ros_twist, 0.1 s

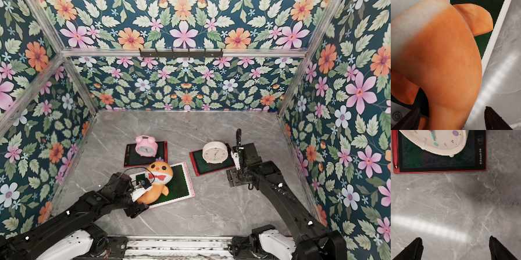R 243 -238 134, 39 11 -91, 26 -97 0, 72. L 169 168 49, 31 -41 -86, -79 -61 0, 71. Camera -131 -67 898, 63 1 -78, 1 -100 0

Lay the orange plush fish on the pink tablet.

right_twist: {linear: {x: 0.000, y: 0.000, z: 0.000}, angular: {x: 0.00, y: 0.00, z: 0.00}}
right_gripper: {position: 0.072}
left_twist: {linear: {x: -0.023, y: 0.048, z: 0.158}, angular: {x: 0.01, y: 0.01, z: 0.08}}
left_gripper: {position: 0.072}
